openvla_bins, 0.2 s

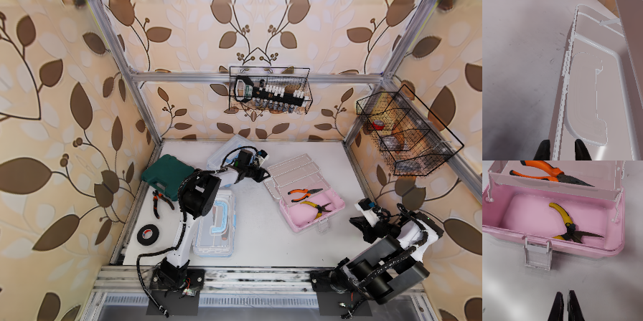R 434 234 771, -44 -2 90, 80 -45 38, 0. L 133 69 1012, 81 13 57, 50 34 -80, 17. Camera 882, 0 -64 -77

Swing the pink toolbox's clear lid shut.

128 128 128 128 128 128 0 128 127 127 127 128 127 0
